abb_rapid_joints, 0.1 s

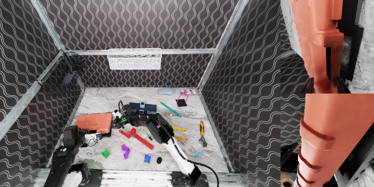R joints 45 146 98 15 -62 61, 305 207 54, -34 91 -25, 7 -24 -97, 0. L joints 8 37 23 -32 2 92, 229 332 113, 69 7 -72, -72 -6 -69, 38. Camera -82 -44 870, 66 4 -75, 3 -100 -3
T_ROB_R: MoveAbsJ [45.0,145.6,97.9,15.2,-61.6,61.2], vmax, fine, tool0;
T_ROB_R: g_MoveTo 0.0;
T_ROB_L: MoveAbsJ [7.9,37.5,23.3,-31.7,2.2,92.3], vmax, fine, tool0;
T_ROB_L: g_MoveTo 38.1;

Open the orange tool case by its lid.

T_ROB_R: MoveAbsJ [45.0,145.4,97.6,16.0,-61.5,61.3], vmax, fine, tool0;
T_ROB_L: MoveAbsJ [8.5,35.4,16.9,-22.7,3.4,93.2], vmax, fine, tool0;
T_ROB_L: g_MoveTo 38.3;
